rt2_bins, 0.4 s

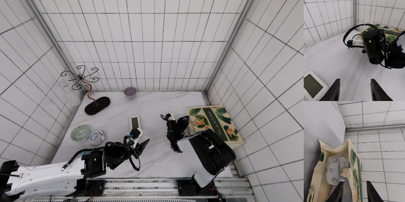R 365 -292 123, 75 -64 -13, 4 -14 99, 35. L 189 -22 230, 68 -68 -28, -71 -71 0, 45. Camera -54 -59 800, 65 0 -76, 0 -100 0

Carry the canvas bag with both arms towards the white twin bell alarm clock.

0 126 125 121 105 138 122 157 128 128 128 128 128 128 128
